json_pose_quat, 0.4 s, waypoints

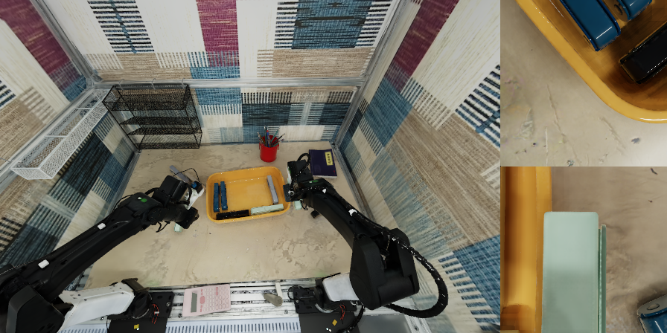R 359 -245 113, 51 -3 -86, 10 -99 9, 25. L 261 149 134, 33 -23 -91, -54 -84 1, 31. Camera -50 -65 794, 63 0 -78, -2 -100 -1
{"right": {"position": [0.359, -0.245, 0.113], "rotation": [0.032, 0.962, 0.061, 0.263], "gripper": 0.025}, "left": {"position": [0.261, 0.149, 0.134], "rotation": [0.063, 0.939, -0.274, 0.197], "gripper": 0.031}}

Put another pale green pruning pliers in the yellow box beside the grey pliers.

{"right": {"position": [0.430, -0.131, 0.113], "rotation": [0.052, 0.952, 0.080, 0.292], "gripper": 0.000}, "left": {"position": [0.253, 0.236, 0.134], "rotation": [0.008, 0.956, -0.027, 0.292]}}
